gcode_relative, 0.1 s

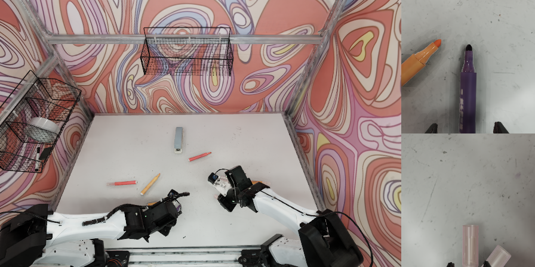R 222 -143 41, 30 39 -87, 79 -61 0, 23. L 149 68 37, 43 -25 -87, -53 -85 -1, 41. Camera -120 -54 878, 63 -1 -77, -1 -100 0

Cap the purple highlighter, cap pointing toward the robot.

T1 G91 G1 X0.0 Y0.0 Z0.0 A0.0 B0.0 C0.0 S22.6
T2 G91 G1 X0.8 Y0.6 Z-4.0 A0.3 B0.1 C0.0 S42.6
